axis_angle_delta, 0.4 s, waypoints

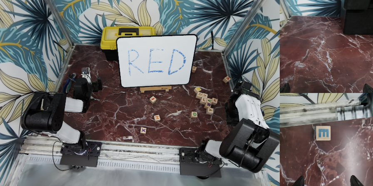R 176 -462 92, -7 -38 -92, -99 10 3, 60. L 381 318 85, 91 10 -39, 10 -99 -2, 93. Camera -116 2 841, 49 2 -87, 6 -100 1

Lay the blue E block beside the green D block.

right position: 0.0 -4.7 -0.9; rotation: -1.00 0.04 0.05 8.5; gripper: 6.1
left position: 0.0 0.0 0.0
